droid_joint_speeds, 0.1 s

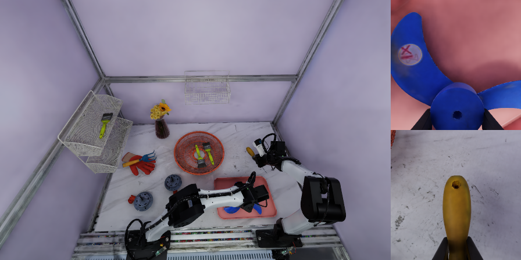R joints -4 92 52 -13 -19 -23, 397 -276 75, 59 28 -76, 42 -91 -1, 20. L joints -75 125 100 -49 -11 -41, 157 -153 43, 26 -19 -95, -54 -84 2, 51. Camera -109 88 906, 66 -1 -75, -1 -100 0

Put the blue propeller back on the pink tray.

[0.00, 0.00, 0.00, 0.00, 0.00, 0.00, 1.00, 0.00, -0.01, 0.00, 0.00, 0.00, 0.00, 0.91]
